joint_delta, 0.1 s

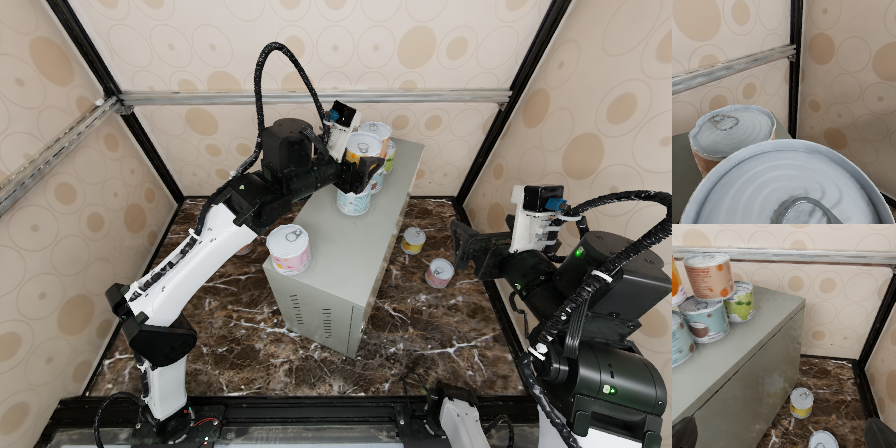R joints -17 46 84 -52 -21 -5, 226 -311 457, 97 9 -22, 9 -100 -1, 97. L joints -46 114 135 -27 4 0, 400 -123 473, 64 -76 -12, -76 -65 0, 74. Camera -57 -59 799, 64 -1 -77, -2 -100 0

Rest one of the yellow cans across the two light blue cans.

R500500500500500500501 L501504503519497497485
